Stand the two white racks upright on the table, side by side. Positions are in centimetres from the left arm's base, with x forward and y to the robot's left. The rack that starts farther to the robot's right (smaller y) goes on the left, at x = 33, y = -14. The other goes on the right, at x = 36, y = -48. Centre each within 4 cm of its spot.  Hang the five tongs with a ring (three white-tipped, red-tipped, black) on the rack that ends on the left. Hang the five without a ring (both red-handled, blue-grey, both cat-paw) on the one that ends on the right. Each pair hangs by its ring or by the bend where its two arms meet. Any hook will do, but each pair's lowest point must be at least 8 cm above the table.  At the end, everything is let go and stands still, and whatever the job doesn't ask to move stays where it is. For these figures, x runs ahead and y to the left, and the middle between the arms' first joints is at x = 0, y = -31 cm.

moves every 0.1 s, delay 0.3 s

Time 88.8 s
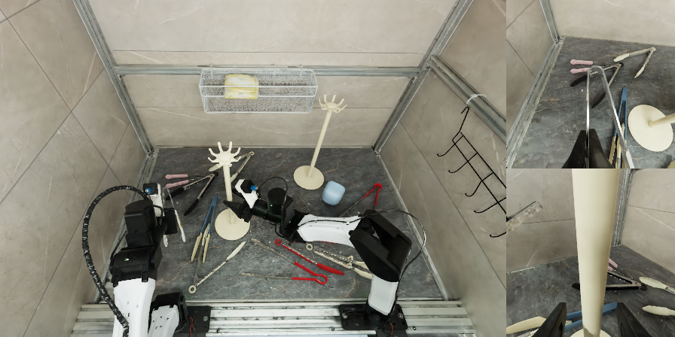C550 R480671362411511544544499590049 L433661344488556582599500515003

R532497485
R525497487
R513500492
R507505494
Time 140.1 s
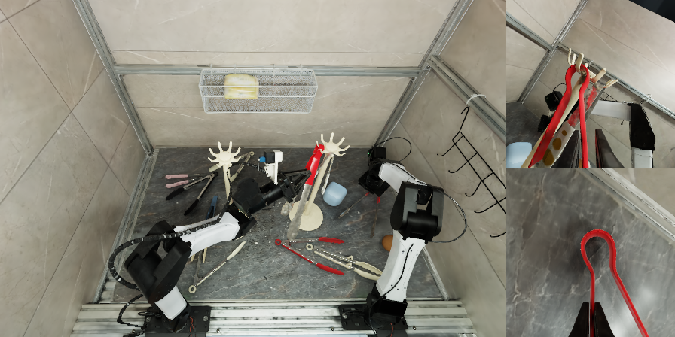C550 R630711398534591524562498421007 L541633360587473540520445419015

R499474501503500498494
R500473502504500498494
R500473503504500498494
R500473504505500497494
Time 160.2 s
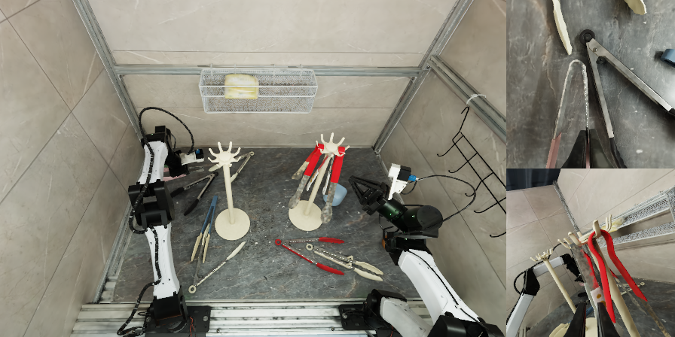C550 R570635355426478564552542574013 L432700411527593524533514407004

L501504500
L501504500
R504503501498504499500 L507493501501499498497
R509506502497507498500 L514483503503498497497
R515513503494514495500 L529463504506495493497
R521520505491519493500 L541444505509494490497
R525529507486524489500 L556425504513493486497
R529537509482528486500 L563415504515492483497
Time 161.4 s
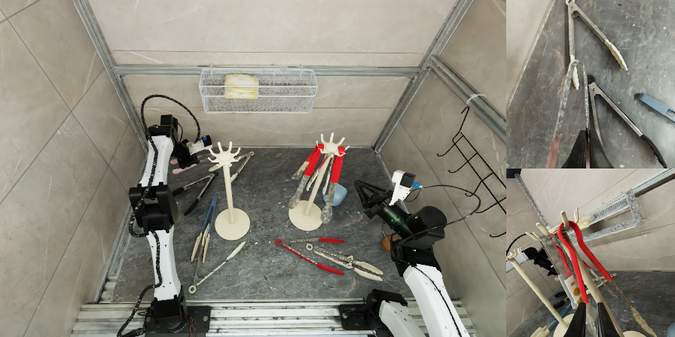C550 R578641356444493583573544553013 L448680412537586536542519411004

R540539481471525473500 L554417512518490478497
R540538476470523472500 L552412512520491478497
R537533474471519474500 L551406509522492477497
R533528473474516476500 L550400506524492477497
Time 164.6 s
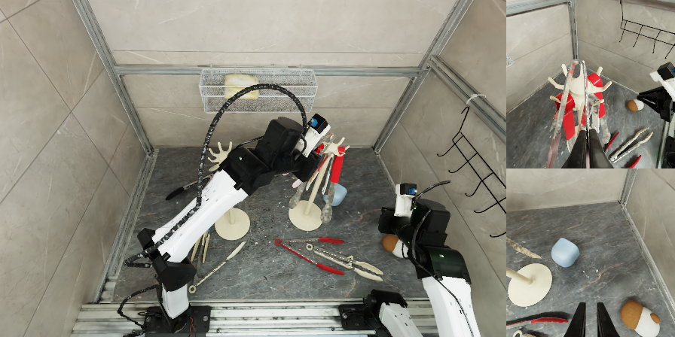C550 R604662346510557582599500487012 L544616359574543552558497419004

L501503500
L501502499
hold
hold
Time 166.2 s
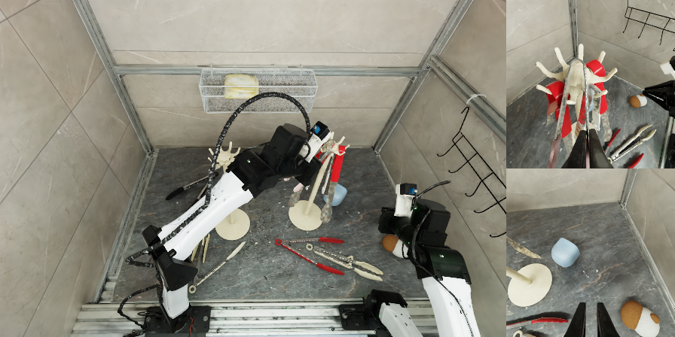C550 R604662346510556582599500487012 L546624360572547551559496419004

L496512501504499494497
L495513501504499494497
L495514501504500494497
L496513502504500493497
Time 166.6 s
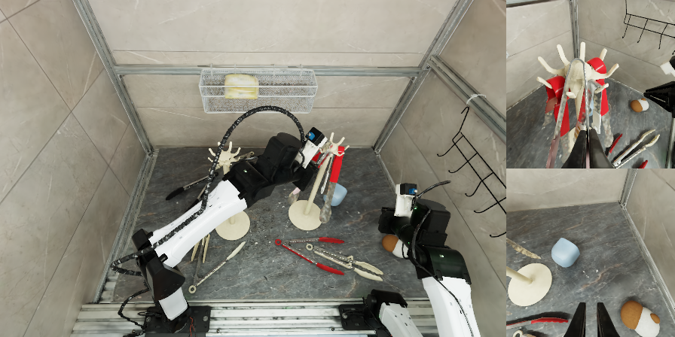C550 R604662346510556582599500487012 L545626360575540553559497420004

L498513503504500491497
L500512505505500490497
L503510506506500488497
L504510507507501487497
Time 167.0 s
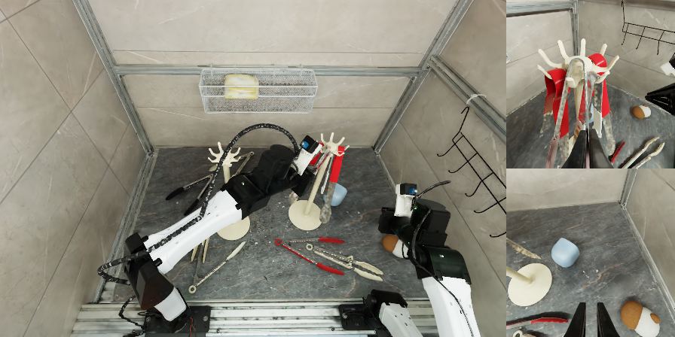C550 R604662346510556582599500487012 L545630360577531556559497419004

L504510508507500486497
L504510508507500485498
L503507508506500487498
L503505508505500489498
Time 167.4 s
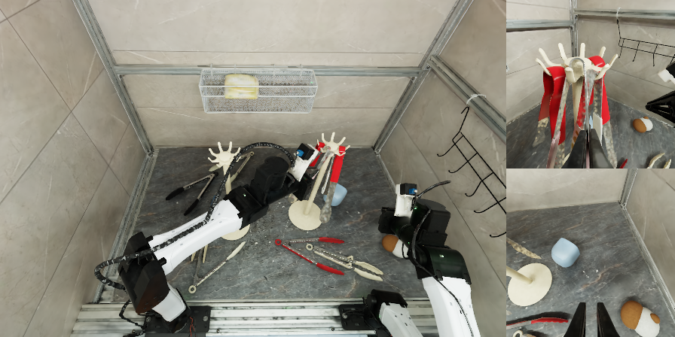C550 R604662346510556582599500487012 L547632360581516557558496419004

L502504507503500494498
L500503505501500497498
L498503504
L497503504
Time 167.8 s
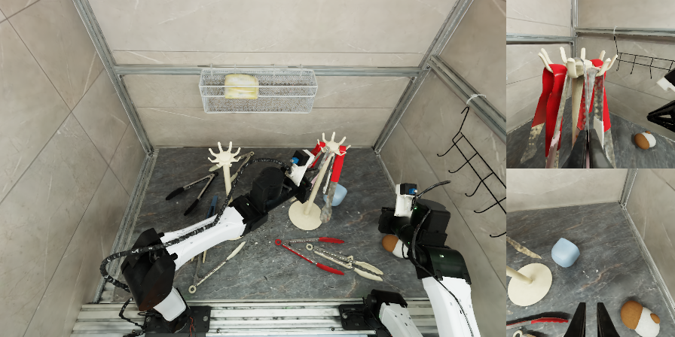C550 R604662346510556582599500487012 L548634361582501557557494418003

L497503504
L497504504
L497504504
L498503503
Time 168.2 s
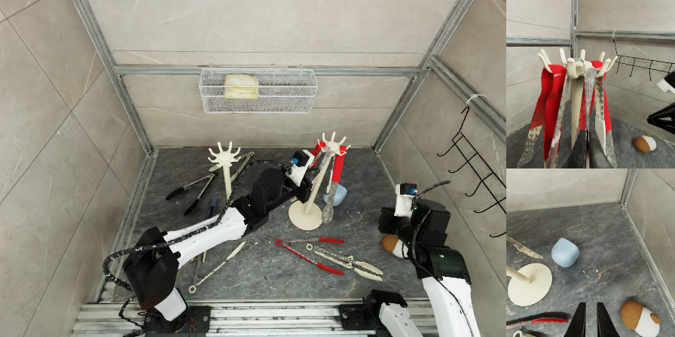C550 R604662346510556582599500487012 L549634362582500557557494418003

L499503502
L499503501
L500503501
L500503501
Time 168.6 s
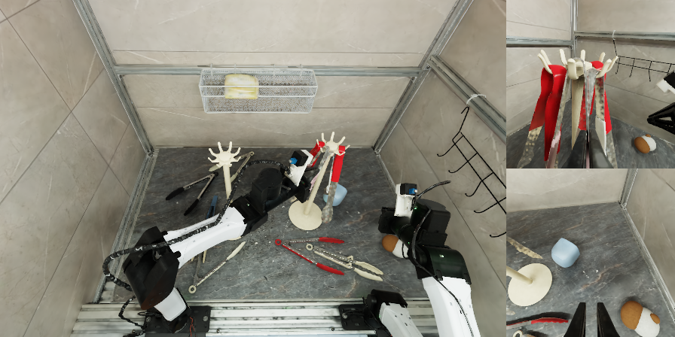C550 R604662346510556582599500487012 L548634362582499557556493418003

L500503501
L500503501
L500503501
L500503501
L500503500
L500503501
L500503500
L500505501
L501507501
L501508501
L502510501
L501510501499500501514
L501509501499500501505
L501508500
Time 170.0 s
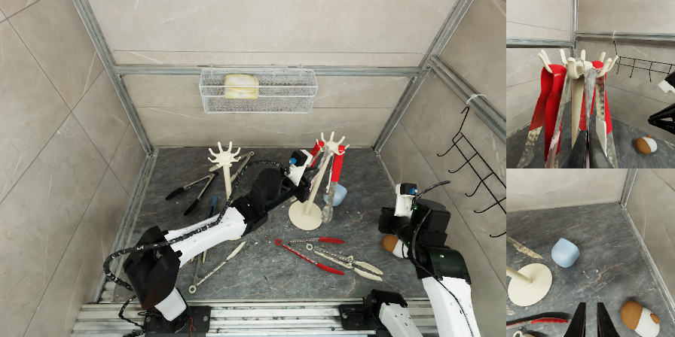C550 R604662346510556582599500487012 L548634362582498557557493418003

L500498498
L499492497502500499506
L499491497502500499506
L499492497
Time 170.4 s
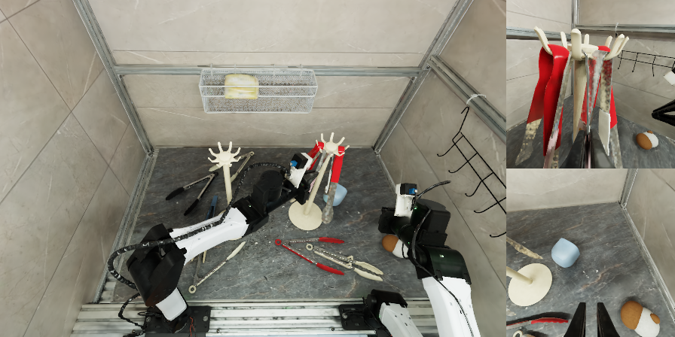C550 R604662346510556582599500487012 L549639363582501557557493418006

L499492497
L493492492
L487491488
L479491484
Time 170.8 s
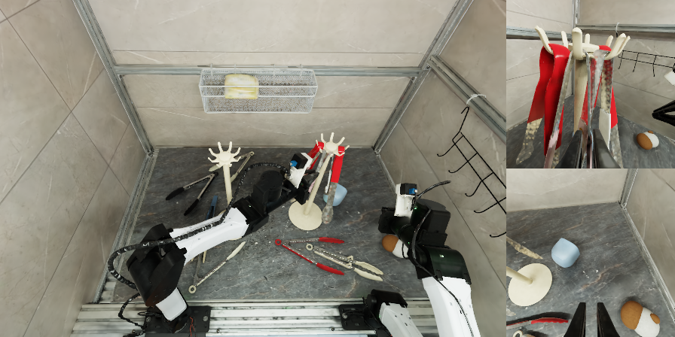C550 R604662346510556582599500487012 L549639364582501557557493418011

L475488481502501498500
L478489483
L482492487
L489495493
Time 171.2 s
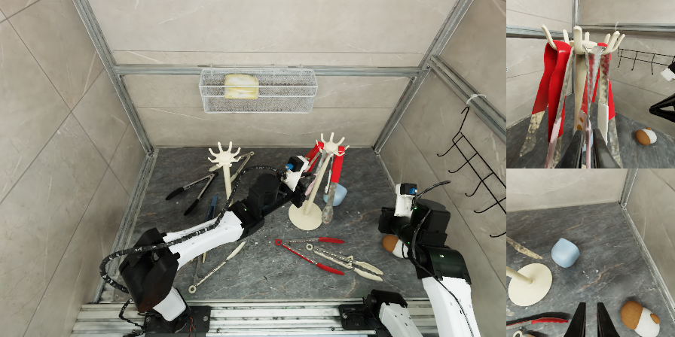C550 R604662346510556582599500487012 L545639360582502557557493418011

L495499496
L498498498
L498498498
L499498498
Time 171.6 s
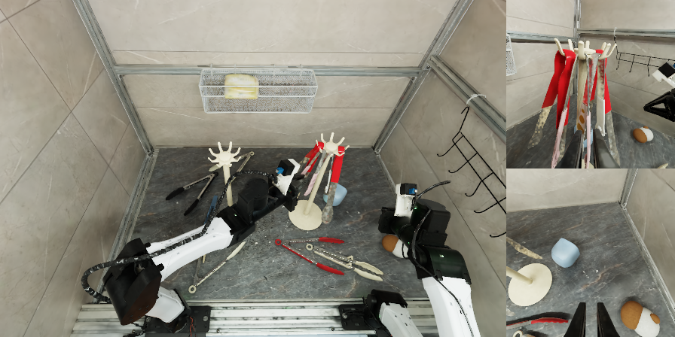C550 R604662346510556582599500487012 L539637357582500558558493419011

L499498497
L499498497
L499498497
L499498498
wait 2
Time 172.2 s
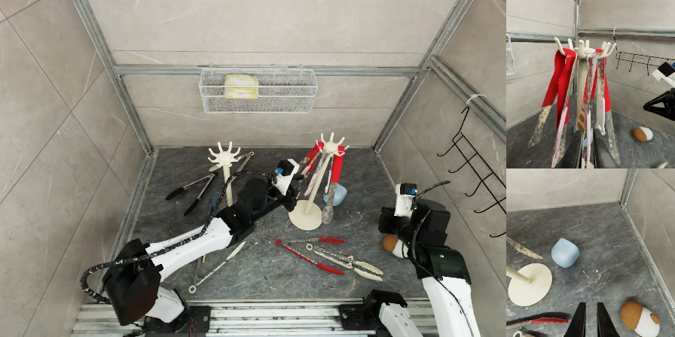C550 R604662346510556582599500487012 L539637357582500557557493418011

hold
hold
R491501499498495499514 L488500498499497501500
R481503499496490498514 L475499495499494503500
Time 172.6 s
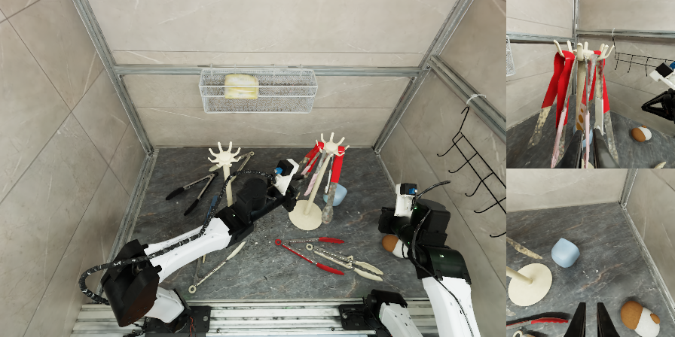C550 R604662346510556582599500487012 L539637356582499557557493418011

R464507497493480497509 L452497490498489504500
R452513495489473496500 L435492487497486505500
R442519492485466495500 L421496486496482506500
R436522490484462494500 L415502488494480507500
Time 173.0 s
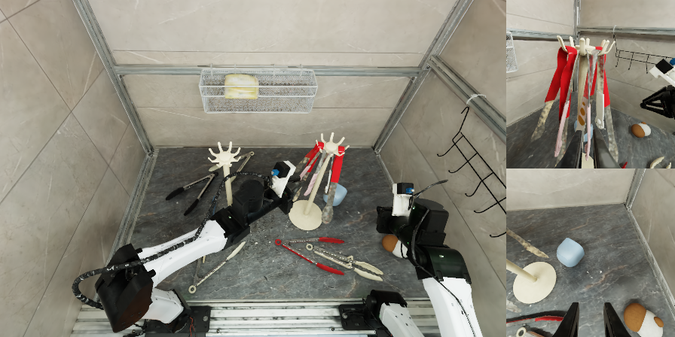C550 R600661346505556583600500494025 L535637355581502558558493419011

R433523487484460493500 L414516492491478509500
R432523484484460493500 L414527497488476510500
R432522482485459493500 L414537501485473510500
R432521482486459492500 L414542503483471510500
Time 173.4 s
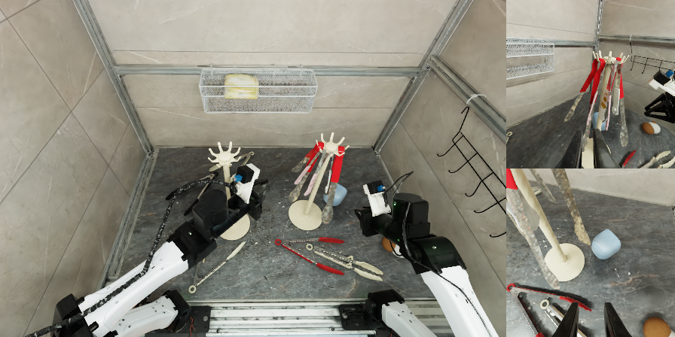C550 R584663345484563576597496524026 L512630349573501569569493428011

R431522480487459492500 L414544503481469509500
R429522479487458492500 L414543502480468507500
R428525477488458493500 L414545499478466505500
R427523476490458494500 L415544496478465503500
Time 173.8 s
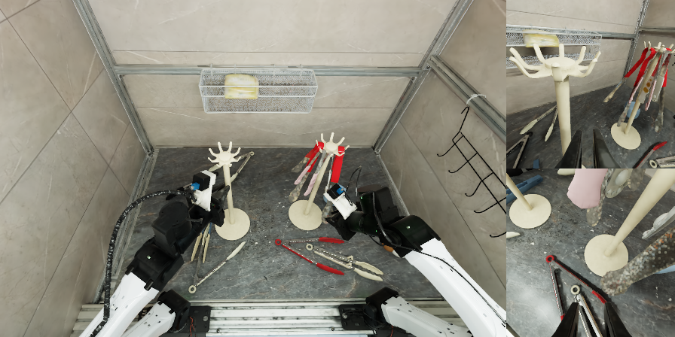C550 R558670342459577550574495567026 L479634347547510588588493454011

R425527473491458494500 L417540489479465501500
R424528473492458495500 L418536484481465500500
R425529472493458496500 L419532478482465499500
R426530472494459498500 L422528474483465498500
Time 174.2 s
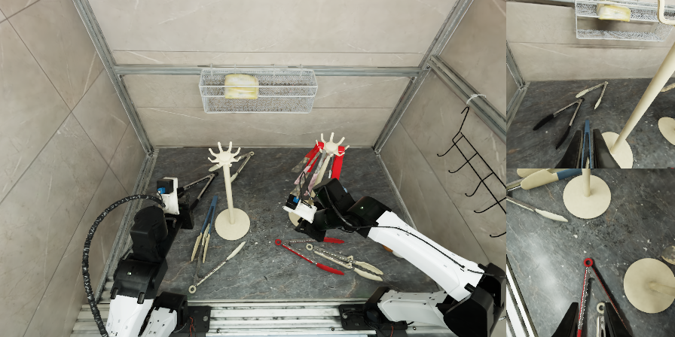C550 R533677337451585521538499593026 L449645347508529595600494493011

R428531470496460500500 L431525473484469498500
R430533467496461501500 L438521475485473499500
R432535466496461502500 L455513482489481499500
R432536466496462503500 L468505488492488500500
